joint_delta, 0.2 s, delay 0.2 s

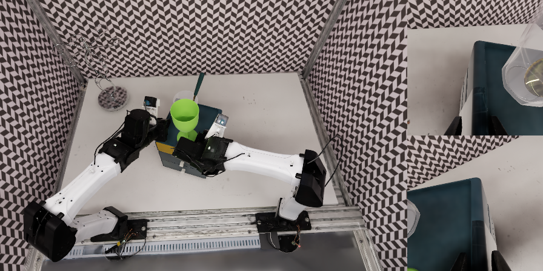R joints 67 93 82 -61 58 85, 263 -50 229, 83 -18 -52, -34 -91 -23, 26. L joints -32 66 52 -17 -4 -16, 323 119 230, 76 -40 -52, -34 -92 21, 26. Camera -165 7 971, 50 -3 -87, -5 -100 0

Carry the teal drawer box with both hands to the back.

R500501497490500501479 L501501500494505500478
